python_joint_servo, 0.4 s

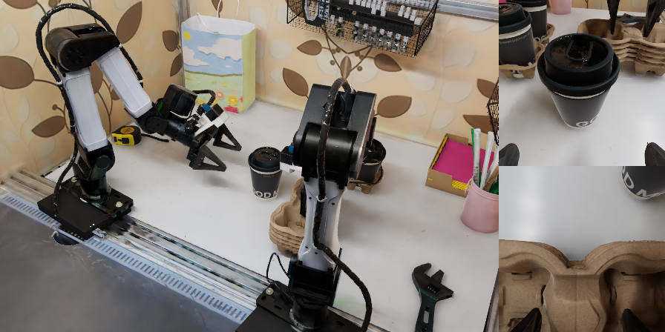R joints 16 86 53 -53 -24 -81, 222 -168 87, -5 42 -91, 99 14 1, 59. L joints -19 87 19 34 50 27, 247 84 96, 26 -90 -35, -96 -28 1, 92. Camera -533 -560 763, 66 49 -57, 60 -80 0
right.servo_j([0.280, 1.494, 0.920, -0.928, -0.423, -1.416])
right.gripper.move(0.059)
left.servo_j([-0.332, 1.516, 0.330, 0.586, 0.876, 0.478])
left.gripper.move(0.092)

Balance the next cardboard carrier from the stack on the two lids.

right.servo_j([0.285, 1.508, 0.916, -0.924, -0.420, -1.398])
right.gripper.move(0.058)
